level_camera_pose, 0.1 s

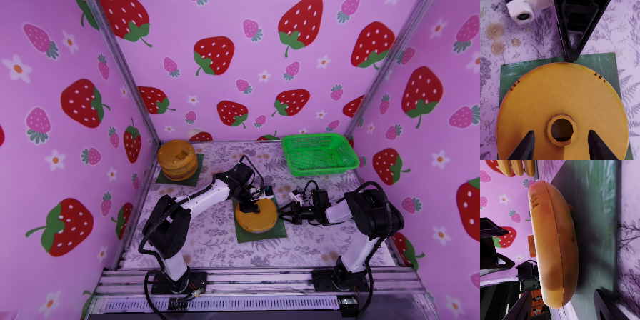R 186 832 378, -96 27 9, 27 96 -3, 57. L 73 768 389, 57 82 3, 4 1 -100, 50. Camera 874, 0 77 64, 100 0 0
R547708344404527509527596497057 L518692347557582503504501400050

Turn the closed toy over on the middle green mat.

R544708345404527509527596497058 L514691347556583504515494401020
